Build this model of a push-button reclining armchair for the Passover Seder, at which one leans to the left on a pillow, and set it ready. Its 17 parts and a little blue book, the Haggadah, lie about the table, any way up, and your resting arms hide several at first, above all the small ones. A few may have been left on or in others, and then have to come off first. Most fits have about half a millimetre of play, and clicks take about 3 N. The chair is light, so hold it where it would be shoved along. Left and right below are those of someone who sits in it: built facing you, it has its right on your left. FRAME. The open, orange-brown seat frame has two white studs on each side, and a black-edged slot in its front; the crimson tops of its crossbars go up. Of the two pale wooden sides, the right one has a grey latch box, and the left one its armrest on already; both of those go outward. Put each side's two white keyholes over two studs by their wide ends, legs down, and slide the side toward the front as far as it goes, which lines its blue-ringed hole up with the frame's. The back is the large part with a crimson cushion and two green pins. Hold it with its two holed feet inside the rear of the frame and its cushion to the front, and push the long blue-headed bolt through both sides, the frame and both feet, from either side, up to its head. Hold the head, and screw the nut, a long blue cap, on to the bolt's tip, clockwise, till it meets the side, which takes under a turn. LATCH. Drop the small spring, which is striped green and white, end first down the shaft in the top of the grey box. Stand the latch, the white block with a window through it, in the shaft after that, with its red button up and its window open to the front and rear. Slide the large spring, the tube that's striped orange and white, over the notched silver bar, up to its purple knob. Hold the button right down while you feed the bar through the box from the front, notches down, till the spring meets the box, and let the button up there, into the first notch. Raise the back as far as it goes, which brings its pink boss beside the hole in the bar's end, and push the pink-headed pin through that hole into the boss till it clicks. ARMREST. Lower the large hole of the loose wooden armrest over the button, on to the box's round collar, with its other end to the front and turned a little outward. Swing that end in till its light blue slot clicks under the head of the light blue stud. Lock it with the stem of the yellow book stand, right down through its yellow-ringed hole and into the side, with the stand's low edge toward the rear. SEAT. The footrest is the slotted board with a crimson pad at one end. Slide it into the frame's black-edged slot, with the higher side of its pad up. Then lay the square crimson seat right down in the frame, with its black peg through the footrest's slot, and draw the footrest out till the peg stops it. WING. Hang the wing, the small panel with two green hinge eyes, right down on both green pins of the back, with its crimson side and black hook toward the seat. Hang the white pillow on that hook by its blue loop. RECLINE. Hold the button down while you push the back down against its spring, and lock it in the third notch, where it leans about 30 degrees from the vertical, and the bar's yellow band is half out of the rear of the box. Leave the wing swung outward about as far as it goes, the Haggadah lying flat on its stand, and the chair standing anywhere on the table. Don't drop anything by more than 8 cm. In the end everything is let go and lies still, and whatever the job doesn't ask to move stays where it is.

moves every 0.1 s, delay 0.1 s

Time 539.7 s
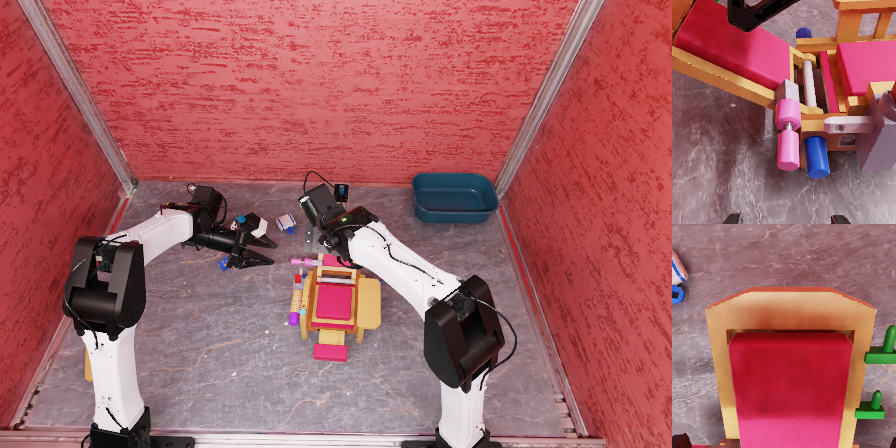C551 R506679384505580560600499494087 L468689379591541493491503400037

L505507497494501497500
L505506498495501497500
L504503499497500498500
L502500499
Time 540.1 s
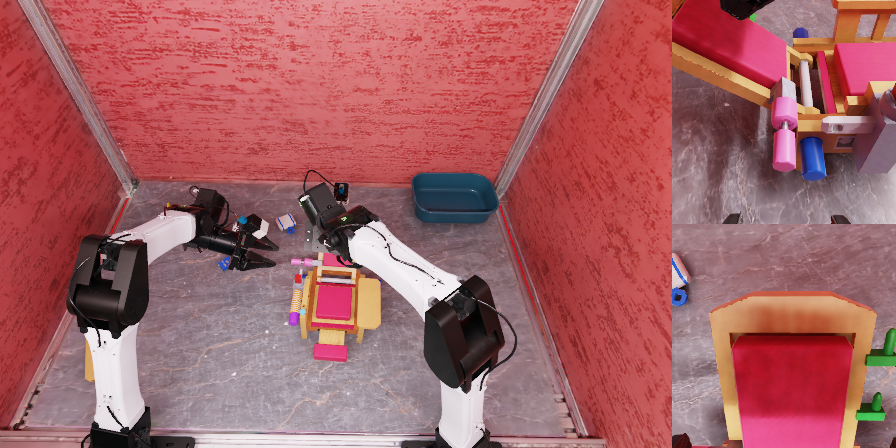C551 R506679384504580560600499494087 L469691379591540491491500400037

hold
hold
hold
hold
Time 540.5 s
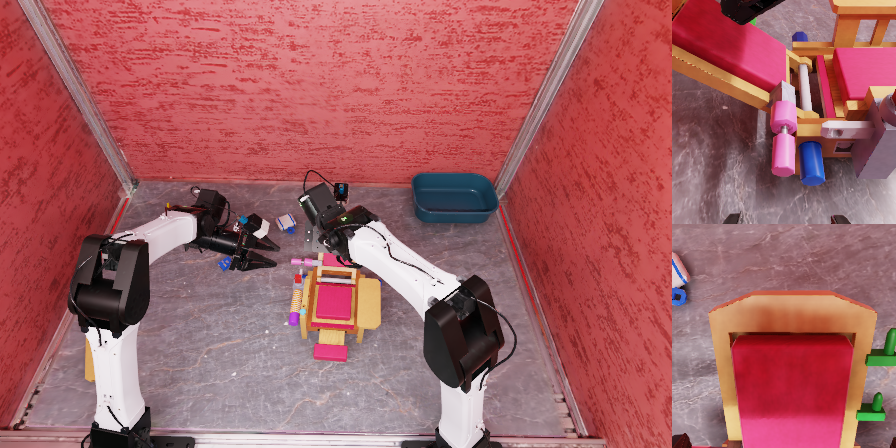C551 R506679384504580560600499494087 L469691379592538491491498400037

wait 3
L499498501
R501503502 L499498501
R501505505 L499498501
R501508507499500500500 L500498501
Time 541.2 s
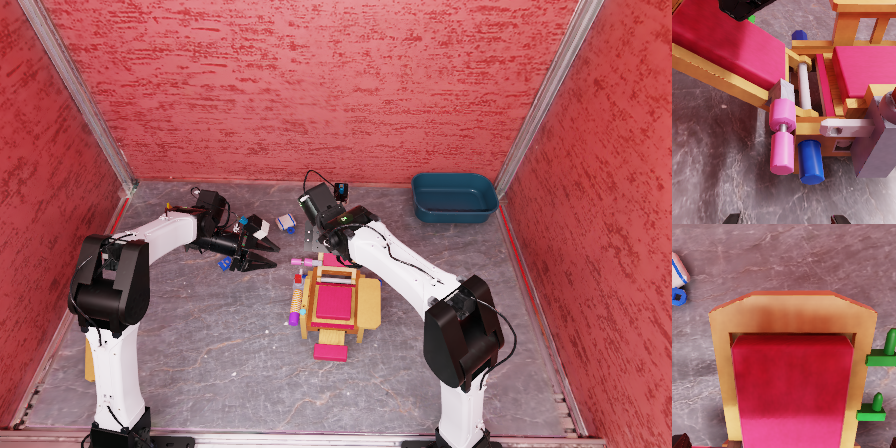C551 R506679384504580560600499494087 L469691378592538491491498400037

R501510509 L500498500
R500510509 L500498501
R499508509 L499498501
R498507508
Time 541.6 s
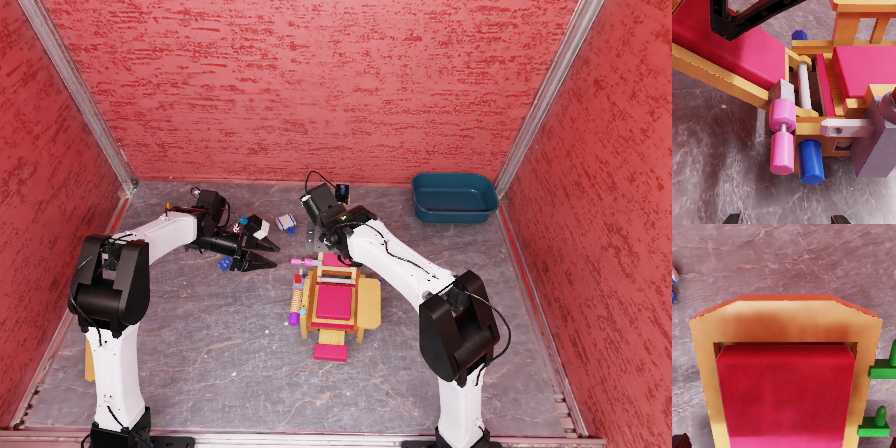C551 R507683386505581559600498493087 L469691378592538491491498400037

R498508508 L500498500
R499509508
R500510508
R500509506
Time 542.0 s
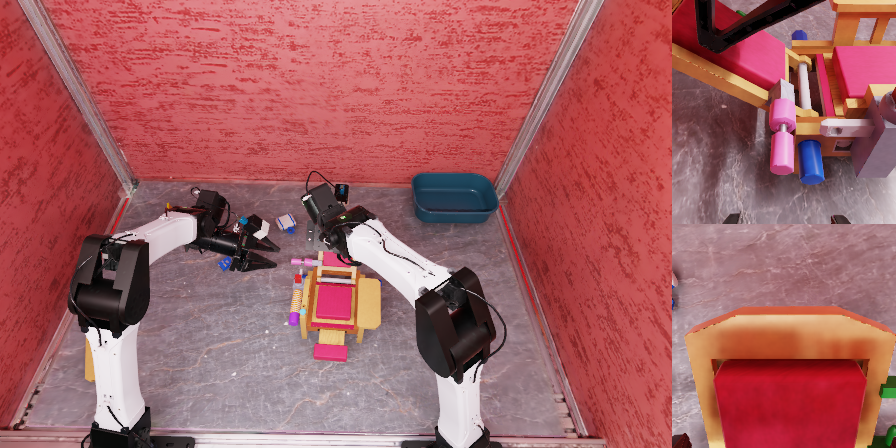C551 R507685388505580559600499493087 L469691378592538491491498400037

R500509505
R500509505
R500510504
R501509503
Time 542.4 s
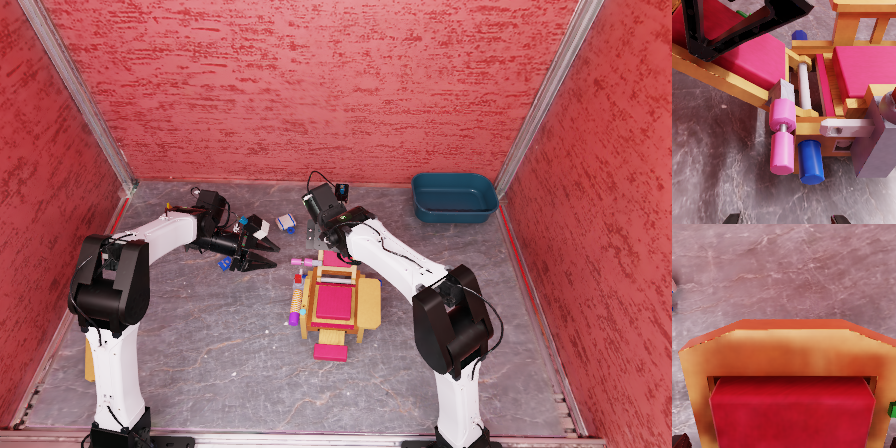C551 R507686390505580560600499494087 L469691378592538491491498400037

R501507501
R501505500
R501505499
R501505499
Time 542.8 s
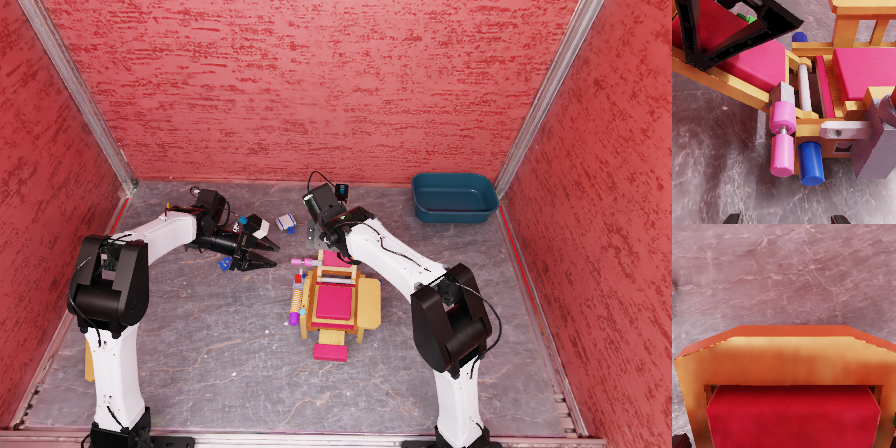C551 R507687391504580560600499494087 L469691378592538491491499400037

R501505499
R501505499
R502505499
R502505498
R501504499
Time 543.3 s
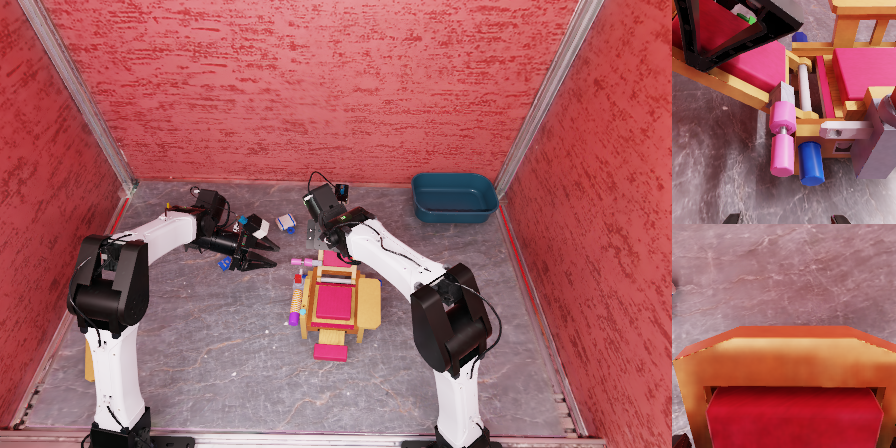C551 R507687391504580560600499494087 L469691378592538491491499400037

R500502499
hold
R500499500500500500471
R500499500500500500471
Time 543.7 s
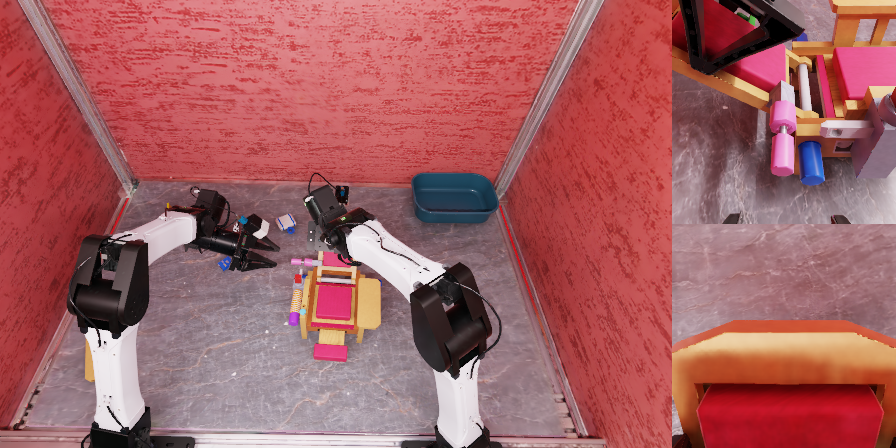C551 R507688391504580560600499494081 L469691378592538491491499400037

R500499500500500500484
R500499500500500500490
R500499500500500500490
R500499500500500500490
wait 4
L508504501
L515506502
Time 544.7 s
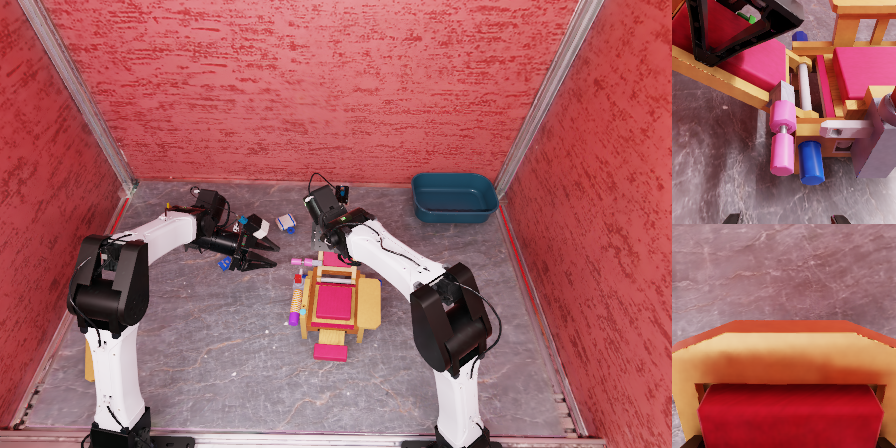C551 R507688391504580560600499494069 L469691378592538491491499400037

L516507502500501500500
L516508501
L513509503
L511511503
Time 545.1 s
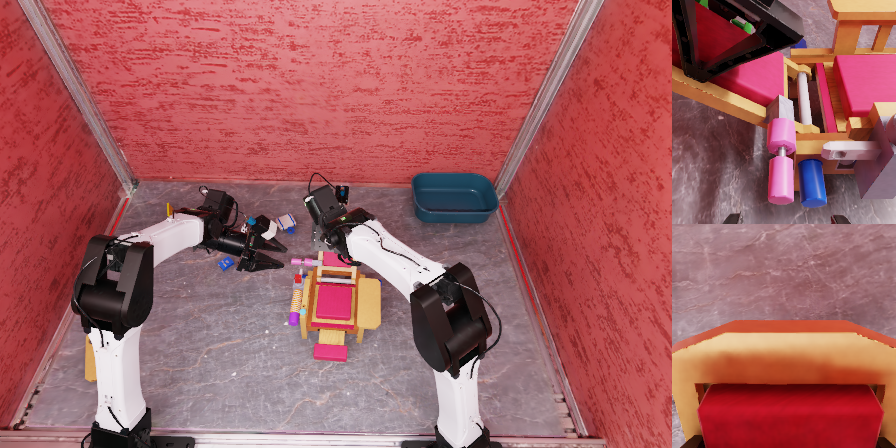C551 R507688391504580560600499494069 L474691378592538490490499401037

L511511502
L509512501
L509512501
L509512501
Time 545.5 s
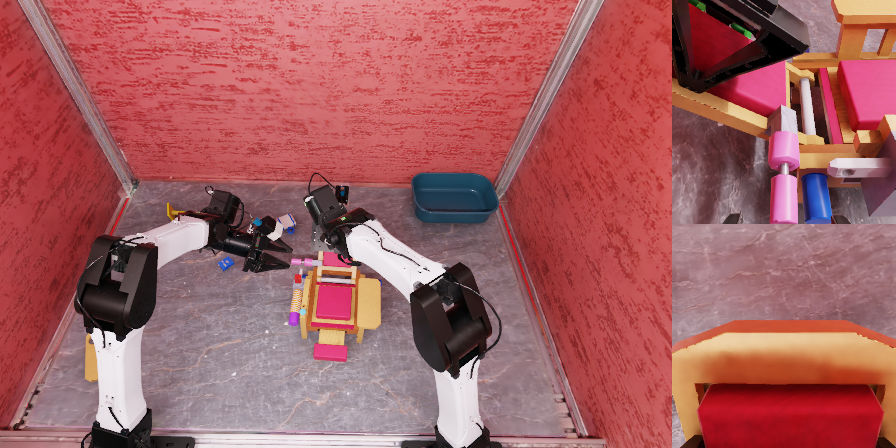C551 R507688391504580560600499494069 L477692378592538490490499401037

L509512501
L507511501
L504510502
L502510502
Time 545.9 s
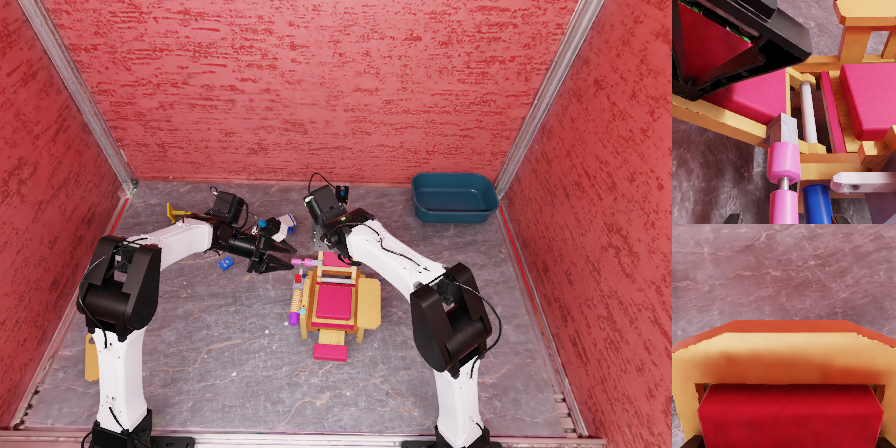C551 R507688391504580560600499494069 L479692378592538491490499400037

L501510501
L501510501
L501511501
L501510500
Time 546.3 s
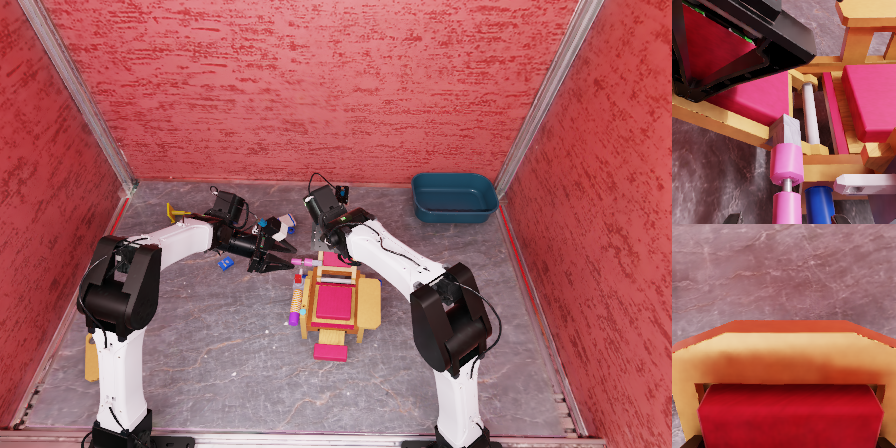C551 R507688391504580559600499494069 L479692378592538491490500400037

L501510499
L501510499
L500507499
L500503500
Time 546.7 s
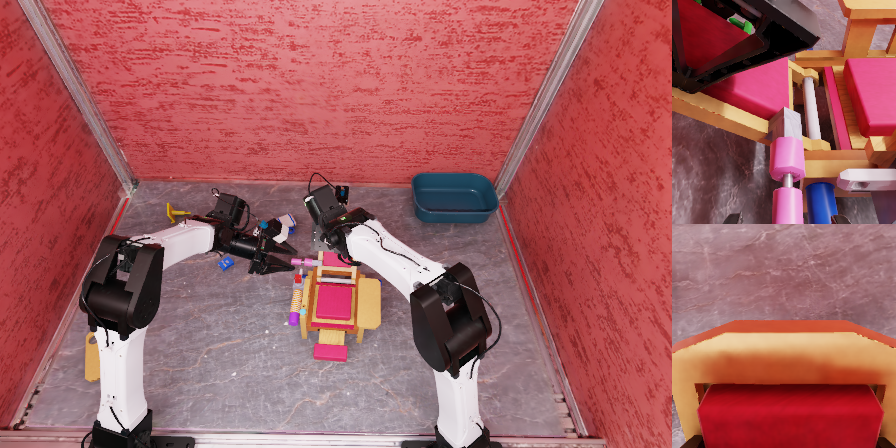C551 R507688391504580559600499494069 L480695378592539491490499400037

hold
hold
hold
L500499500501500499469
L500499500501500499469
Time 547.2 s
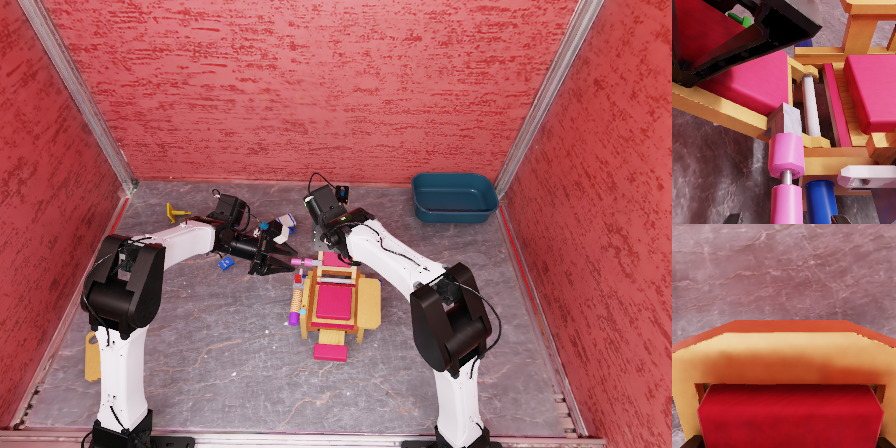C551 R507688391504580559600499494069 L480695378592539490490498400030

L500499500500500499485
L500499500500500500495
L500498500500500500495
L500499500500500500494
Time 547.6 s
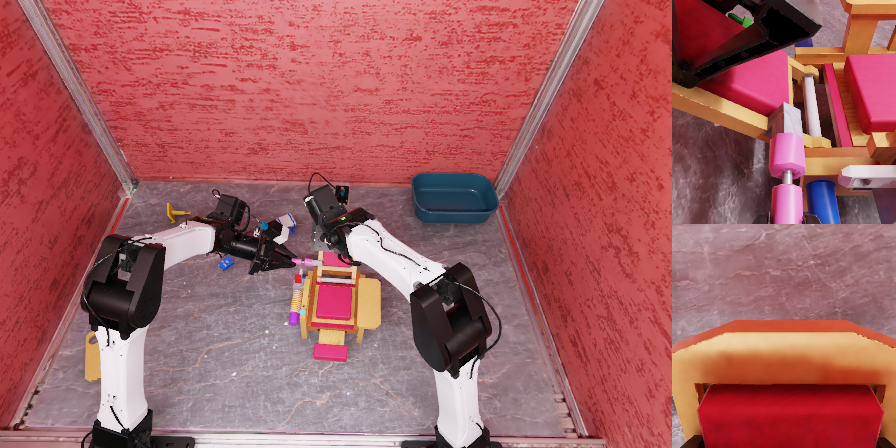C551 R507688391504580559600499494069 L480695378592538491490499400013

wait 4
L497498501
L494498501
L494498501
L494498500
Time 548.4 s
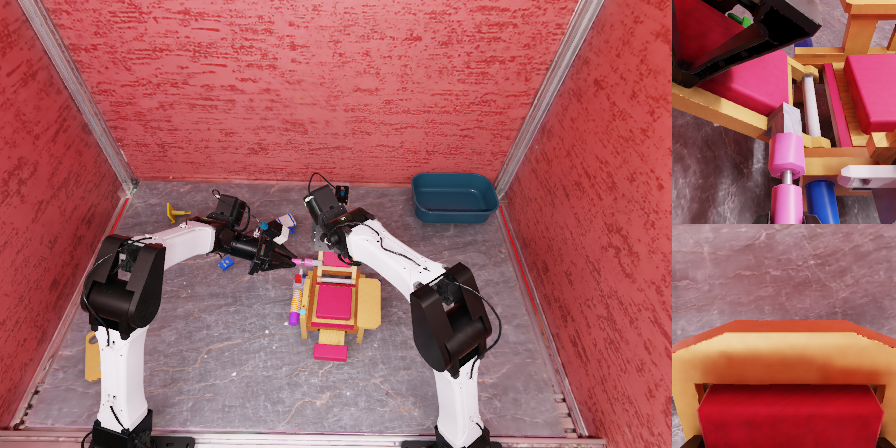C551 R507688391504580559600499494069 L480695378592538491490499400013

L492498500
L490498501
L488498501
L489498502
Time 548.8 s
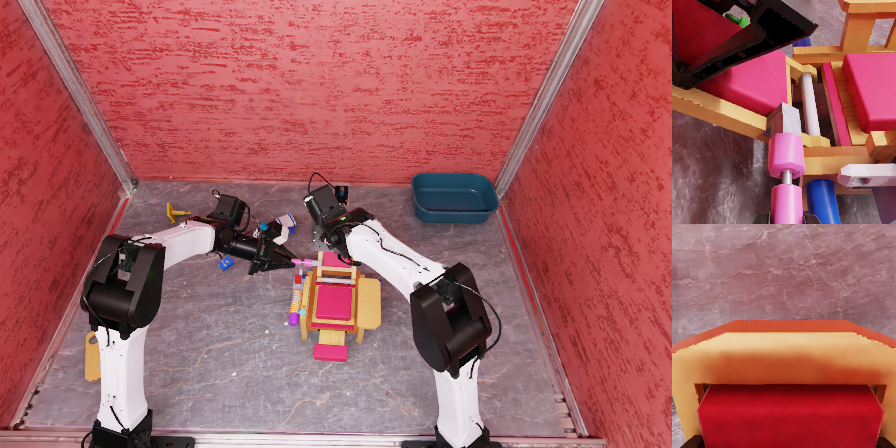C551 R507688391504581559600499495069 L479695378592539490489499401013

L490498502
R502500501 L490498502
R502500501 L490498503
L490498503
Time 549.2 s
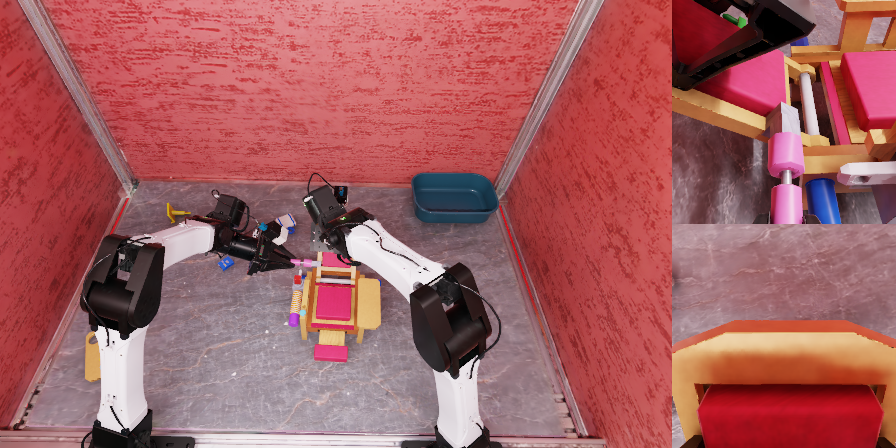C551 R506688390504581559600499495069 L479695378592539490489500401013

R502500501 L491498503
R503500502 L493498503
R505500502 L494499503
R506500502 L495499503
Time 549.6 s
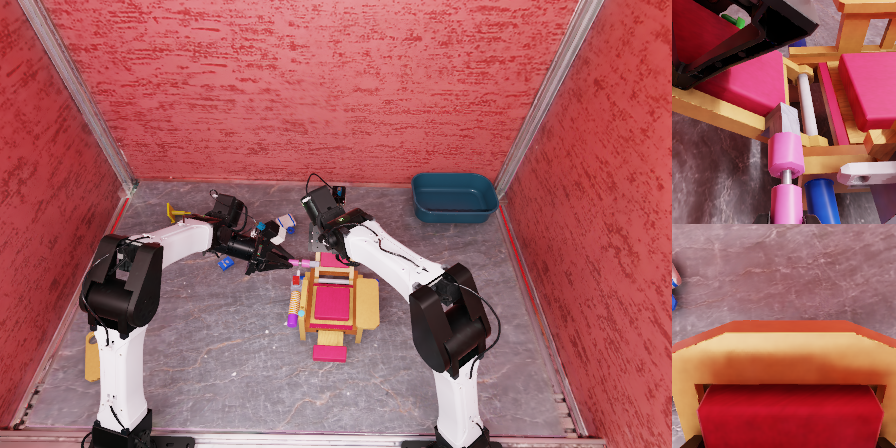C551 R505688390503580559600500496069 L478695377591539489489499401013

R506501502 L496499503
R506501502 L496499504
R506501502 L496499504
R505501502 L496499504
R505501501 L496499504
R505501501 L496499504
R505501501 L496499503
R505501501 L496499503
R504501501 L496499503
R504501501 L496500503
R504501501 L496500503
R504501501 L496500503
R504501501 L496500503
R504501501 L496500503
R504501501 L496500503
R504501500 L496500503
R503501500 L496500503
R504501500 L496500503
R505501500 L496501503
R506502500500501498490 L495501503
R507502500499501497490 L495502503
R509502500499501496490 L494502503500498501490
R510503500499501496490 L494502503
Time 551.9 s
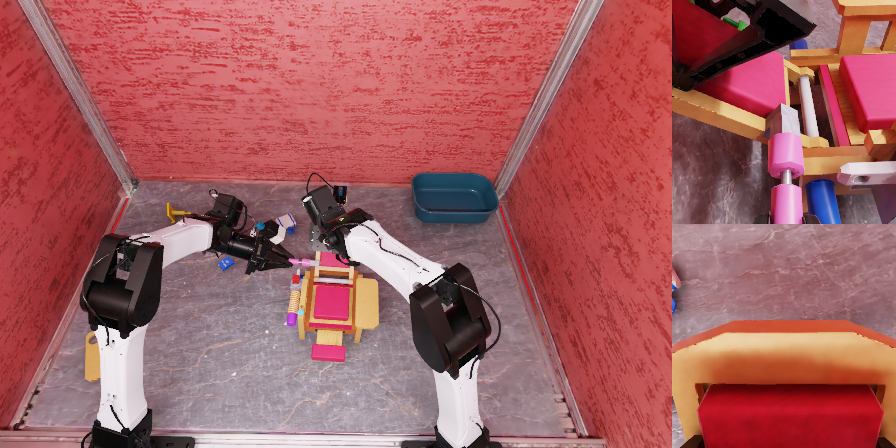C551 R505688390503580560600501495069 L478695378592538489488499401013

R511503500499502495490 L493503503500498502490
R512503500499502495490 L493503504500497502490
R514504500499502494490 L492504504499497503490
R516504500499502494490 L491504505499497503490
R517505500499502493490 L490504505499497503490
R518505500499502492490 L489505505499496503490
R519506500498502492490 L488505505499496503490
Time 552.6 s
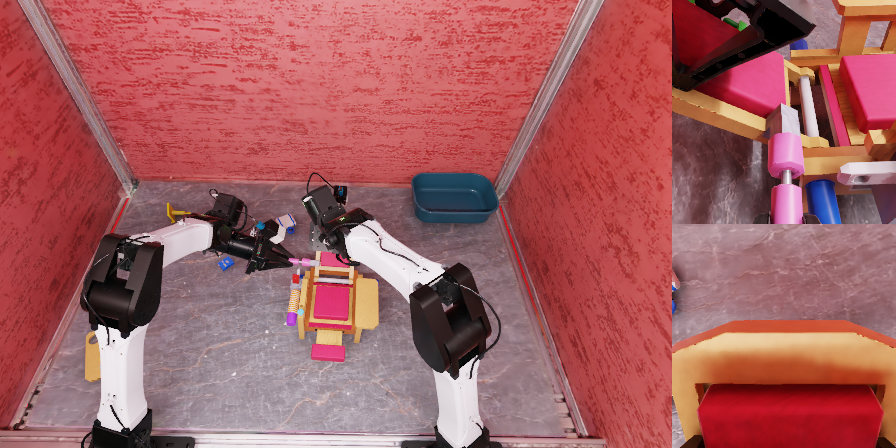C551 R505688391503580560600501495069 L478695378592538489488500401013

R519506499498502492490 L489505505499496503490
R519506499498502492490 L489505505499496503490
R514505499499502493490 L490504504499497503490
R510504498499501495490 L491503502499497502490
R508503498499500496490 L491502502499498502490
R506503498499500496490 L492502501
R503502498499500497490 L492502500499499501490
R501501498500500498490 L493501499
R498500498500499500490 L494500498499500500490
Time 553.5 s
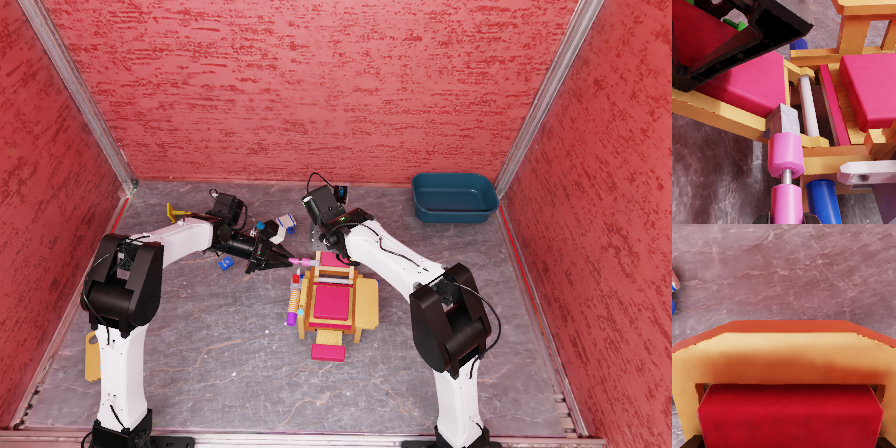C551 R505688391503580560600501494069 L478695378592538489488501401013

R497500498 L494500497
R497500498 L495500497
R497500498 L495500497
R497500498 L495500497
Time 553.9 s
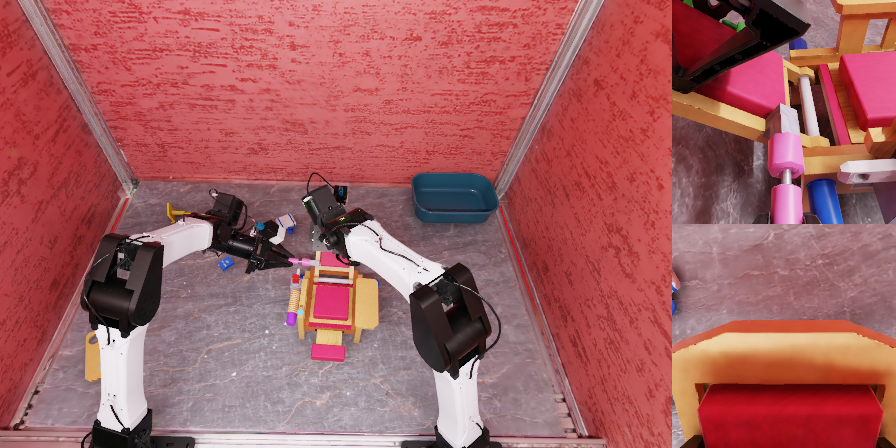C551 R505688391503580560600501494069 L478694378592538489487502401013

R497500498 L494500497
R497500498 L494500497
R497500498 L495500497
R497500498 L495500497497499500490
R497500498 L495500497497499500490
R497500498 L494500497497499500490
R497500498 L495500497497499500490
R497500498 L495500497497499500490
R497500498 L495500497497499500490
R497500498 L495500497497499500490
R502501499500500498490 L493501499497499501490
R507502501500501497490 L491502501498498501490
R511503500499501496490 L490503503498497502490
R514503501499502495490 L489503504499497502490
R517505501499502493490 L489504505499496502490
R520505501498503492490 L488504507500496503490
R523506501498503491490 L486505507499495503490
R525507500498503490490 L485505508499495503490
R527508500498504489490 L484506508499495504490
R529508500498504488490 L482507509499494504490
R532509500497504487490 L481507510499494504490
R534510500497504486490 L480508510498493505490
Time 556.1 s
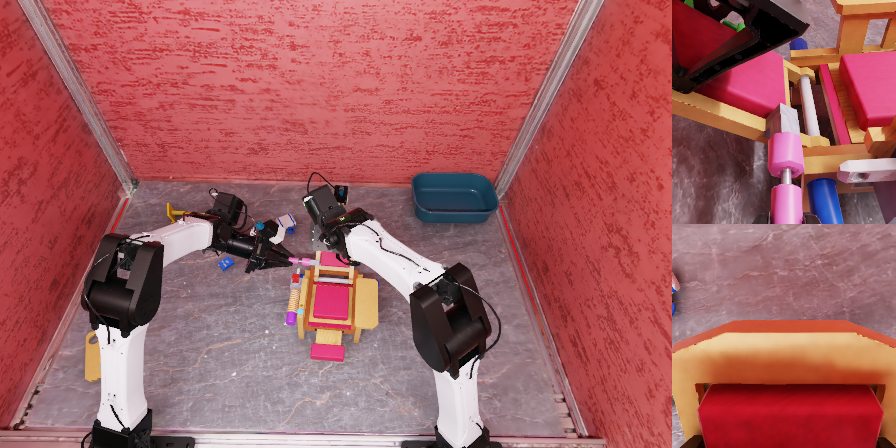C551 R506688391503580560600501494070 L478694378592538489487502401013

R530509499498503487490 L485508508499494505490
R511508493498498489490 L504506499500500503490
R490507487498493493490 L519503491501505502490
R481505486498492495490 L522501489501506501490
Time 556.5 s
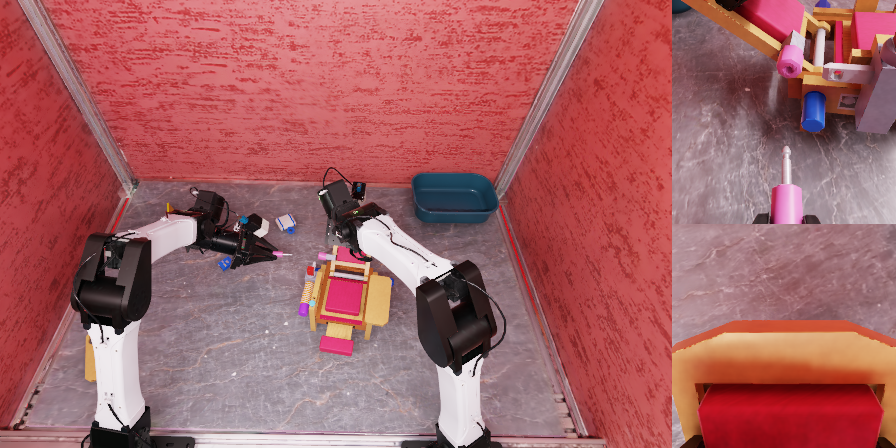C551 R516688394512580559599497484069 L468695383592540497496499400013

R477504486498491497490 L523499489502507500490
R476504486498491498490 L522499490502506499490
R474503487499491500490 L521498491503506499490
R472502487499491501490 L521497491503506498490
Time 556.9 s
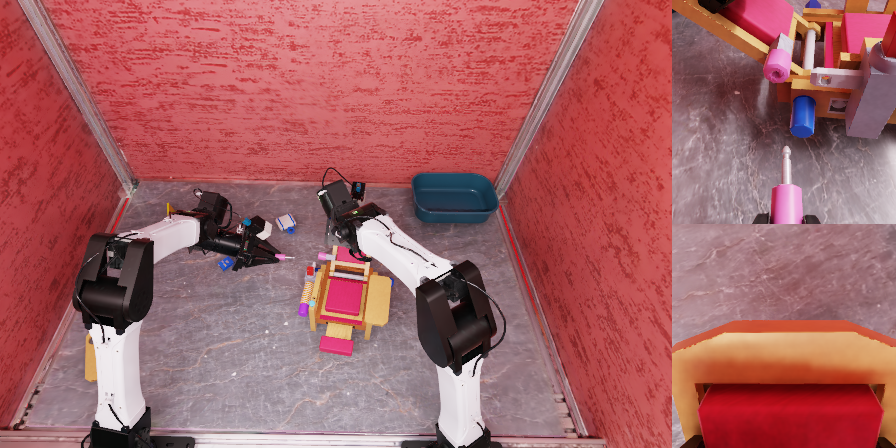C551 R516688394512580559599497484069 L470696382591540494494499400013

R469501487499491502490 L521496491503506498490
R467500487499490503490 L521496490502506498490
R464500488500490504490 L521496490502507498490
R463499488500490505490 L520495490502506498490
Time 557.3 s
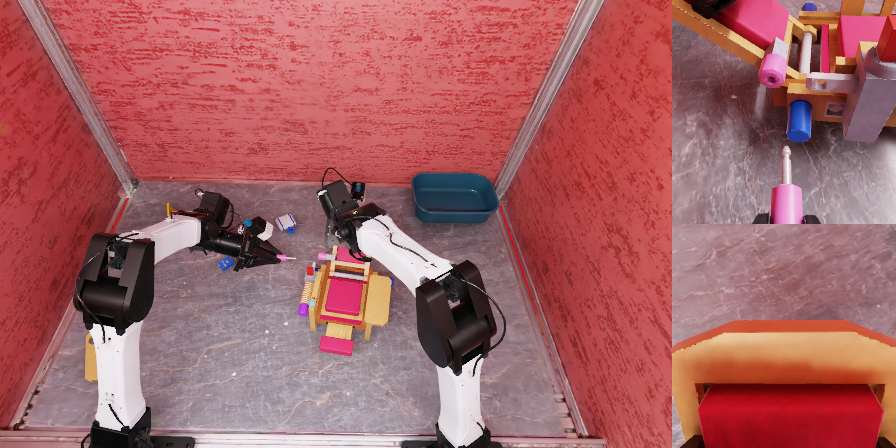C551 R516688394512580559599497484069 L470695381591540493493500400013

R463499488500490505490 L519496491502506498490
R463499488500489505490 L519497492502505498490
R463499488500489505490 L518497493502505498490
R463499488500489505490 L518497493502505499490
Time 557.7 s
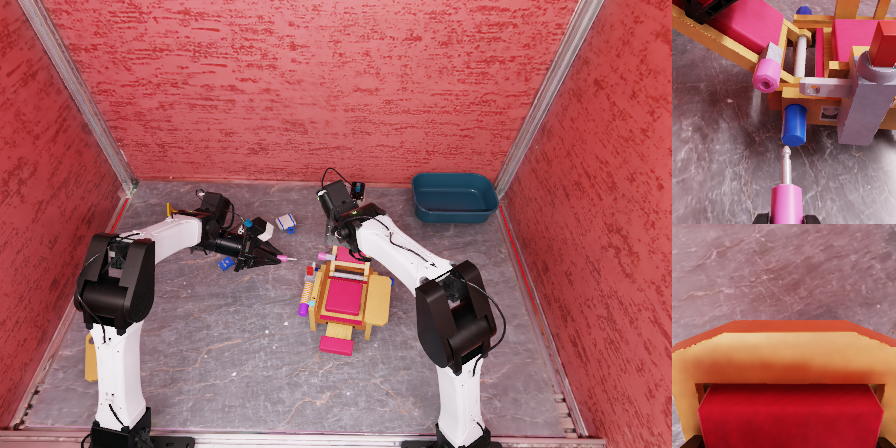C551 R516688394512580559599496484069 L471695380592539492491500400013

R463499488500490505490 L518497493502505499490
R463499488500490505490 L516498495502504499490
R466500489499490505490 L509498498
R474500492499492505490 L502498502
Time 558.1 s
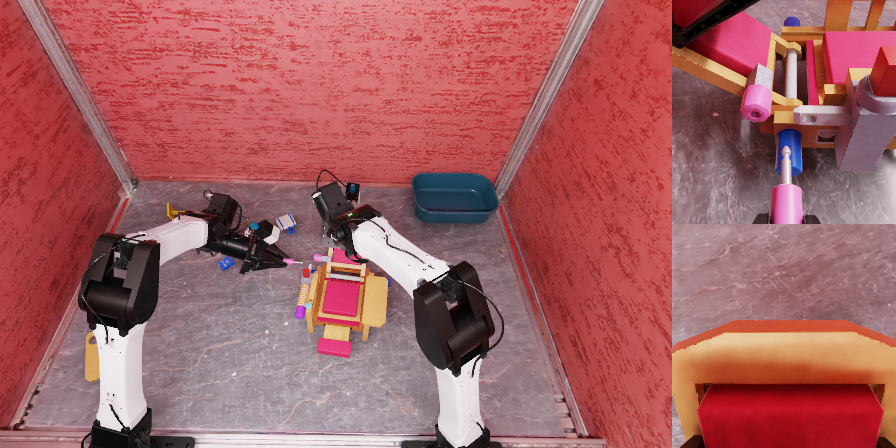C551 R512688392510580560599497488069 L475695378592538488487501401013

R487499498499496504490 L499499503
R497498502 L499499502
R498498502 L500499502
R498498502
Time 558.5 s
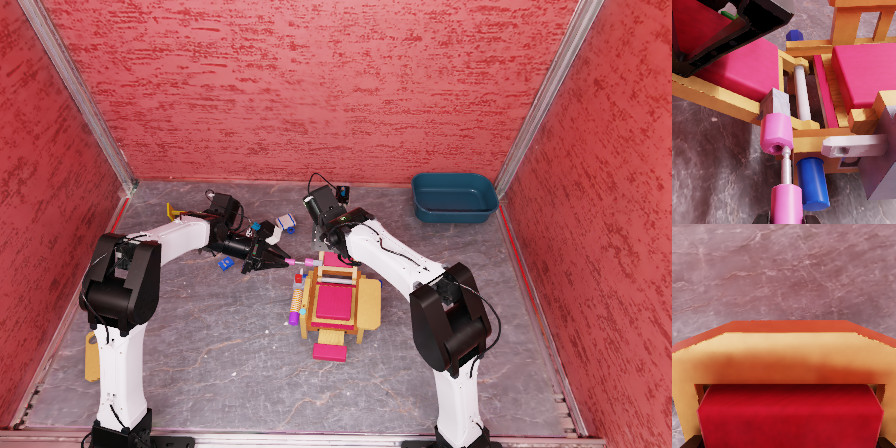C551 R507688391506580559600498492069 L476695378592538488486502401013

R498498502
R498498502
R498498502
R498498502
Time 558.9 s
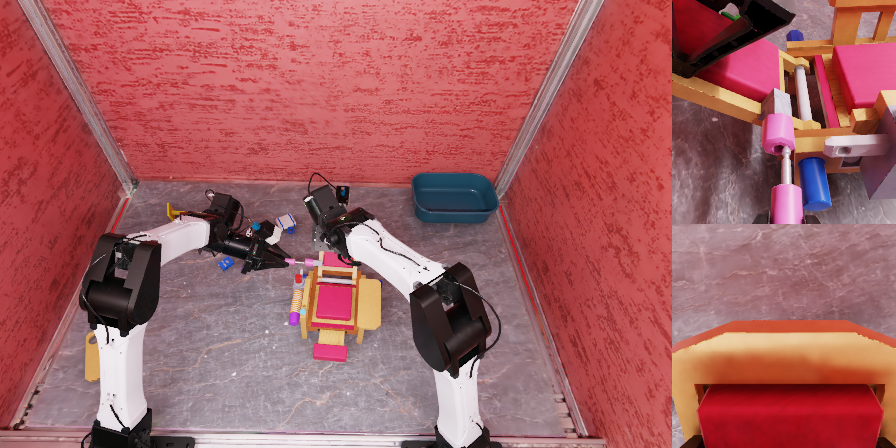C551 R507688391505580559600498493069 L476694378592538488486502401013

R498498501
R497498501
R497498501
R498498502
R498498502
